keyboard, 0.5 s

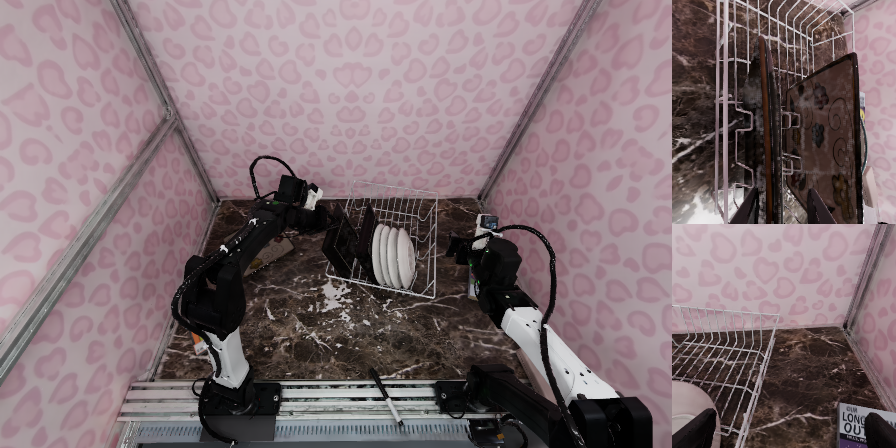R 372 635 476, 12 29 95, 99 -2 -12, 93. L -18 665 543, 70 64 31, 71 -68 -20, 31. Camera 876, -1 77 64, 100 1 0

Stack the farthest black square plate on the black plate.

L> d5 f5 s1 x31
